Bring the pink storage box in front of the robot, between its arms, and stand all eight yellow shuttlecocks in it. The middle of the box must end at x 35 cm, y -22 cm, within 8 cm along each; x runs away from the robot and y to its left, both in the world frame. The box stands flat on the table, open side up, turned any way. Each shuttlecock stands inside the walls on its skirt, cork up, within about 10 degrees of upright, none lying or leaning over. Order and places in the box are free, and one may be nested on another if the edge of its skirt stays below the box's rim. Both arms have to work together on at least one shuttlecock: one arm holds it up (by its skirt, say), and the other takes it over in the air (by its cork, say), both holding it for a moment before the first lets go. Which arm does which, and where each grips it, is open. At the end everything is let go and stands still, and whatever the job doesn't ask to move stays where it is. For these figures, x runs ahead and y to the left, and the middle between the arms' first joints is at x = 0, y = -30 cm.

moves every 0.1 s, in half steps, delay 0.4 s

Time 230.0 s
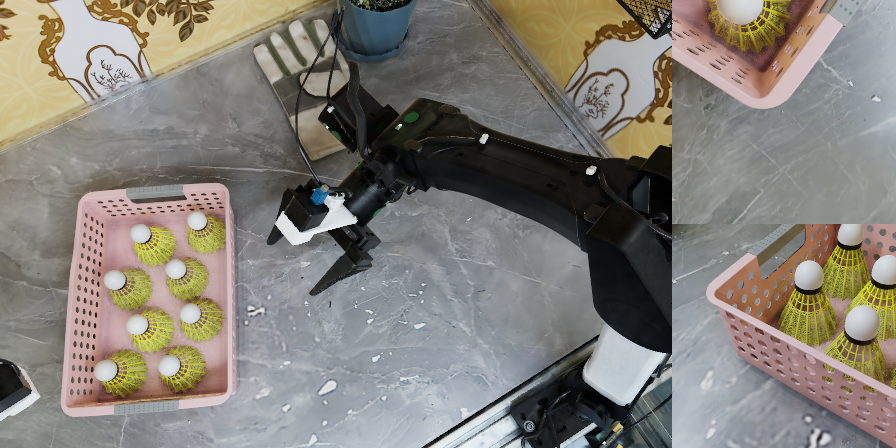C571 R489651286431541440436504576081 L415642235517598512564498423059

hold
hold
hold
hold
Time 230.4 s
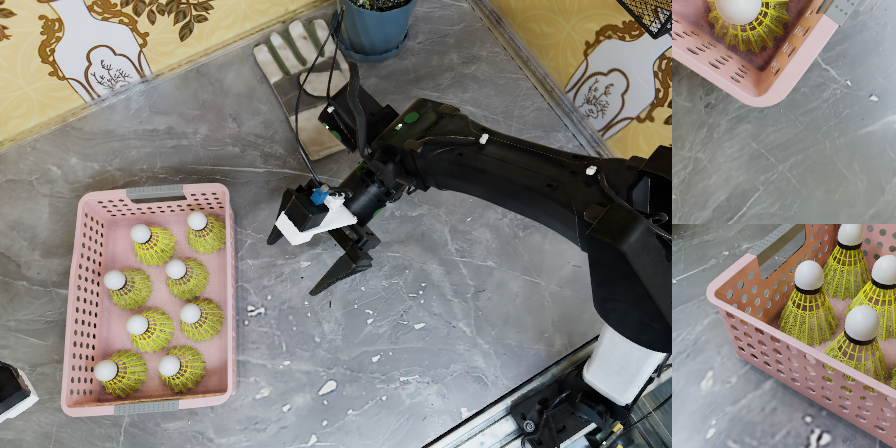C571 R489651286431541440436504576081 L415641235517598512564498423059

hold
hold
hold
hold
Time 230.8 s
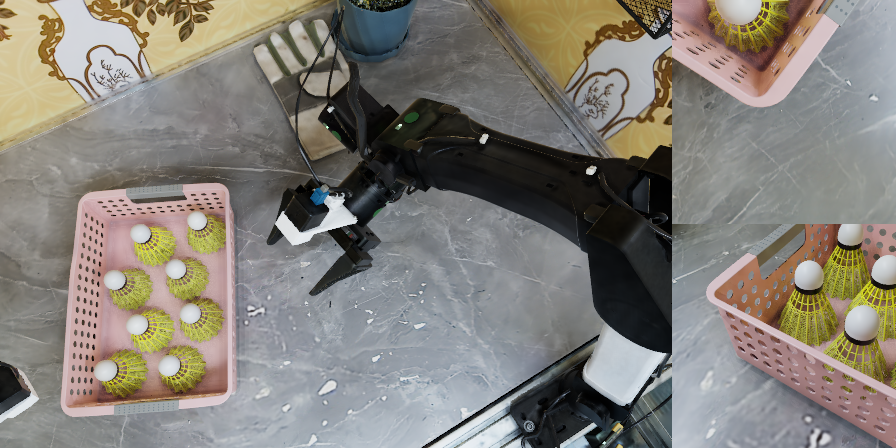C571 R489651286431541440436504576081 L415641235517598512564498423059

hold
hold
hold
hold
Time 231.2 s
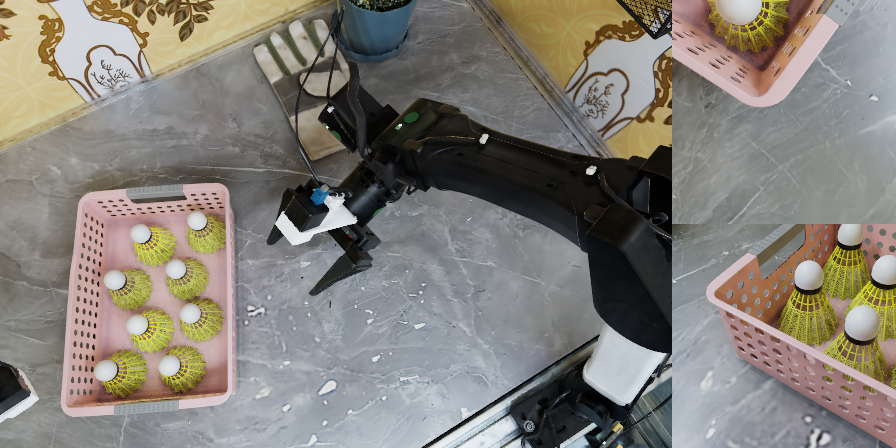C571 R489651286431541440436504576081 L415641235517598512564498423059

hold
hold
hold
